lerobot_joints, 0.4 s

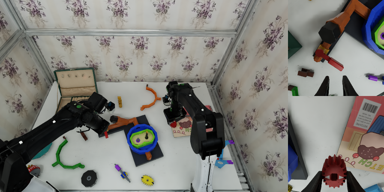R joints 10 117 98 -74 0 -10, 370 -231 89, -3 0 -100, 36 -93 -1, 39. L joints -32 91 76 -56 0 4, 300 121 143, 28 -16 -95, -57 -82 -3, 21. Camera -113 -62 867, 65 -1 -76, 0 -100 2
{"right_j1.pos": 10.1, "right_j2.pos": 116.9, "right_j3.pos": 97.6, "right_j4.pos": -73.6, "right_j5.pos": 0.3, "right_j6.pos": -10.0, "right_grip.pos": 44, "left_j1.pos": -31.5, "left_j2.pos": 90.8, "left_j3.pos": 75.6, "left_j4.pos": -56.3, "left_j5.pos": 0.0, "left_j6.pos": 3.7, "left_grip.pos": 24}

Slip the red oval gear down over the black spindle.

{"right_j1.pos": 17.9, "right_j2.pos": 112.2, "right_j3.pos": 102.2, "right_j4.pos": -81.4, "right_j5.pos": 0.0, "right_j6.pos": -1.4, "right_grip.pos": 0, "left_j1.pos": -25.1, "left_j2.pos": 86.4, "left_j3.pos": 73.4, "left_j4.pos": -56.1, "left_j5.pos": -0.5, "left_j6.pos": 2.6, "left_grip.pos": 24}
